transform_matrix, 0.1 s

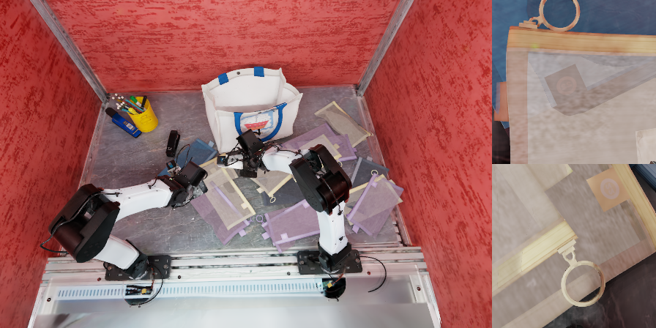R 356 -23 15, 27 41 -87, 96 -5 28, 2. L 260 165 22, 41 7 -91, 43 -89 12, 91. Camera -115 -40 934, 47 -1 -88, -3 -100 -1
right matrix: -0.072 0.960 0.270 0.356 0.912 -0.046 0.408 -0.023 0.404 0.276 -0.872 0.015; gripper: 0.002
left matrix: 0.807 0.429 0.407 0.260 0.441 -0.895 0.069 0.165 0.394 0.124 -0.911 0.022; gripper: 0.091

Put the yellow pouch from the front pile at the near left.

right matrix: -0.067 0.963 0.262 0.355 0.914 -0.045 0.403 -0.025 0.399 0.267 -0.877 0.013; gripper: 0.003
left matrix: 0.808 0.424 0.408 0.260 0.438 -0.897 0.064 0.164 0.394 0.127 -0.911 0.015; gripper: 0.092
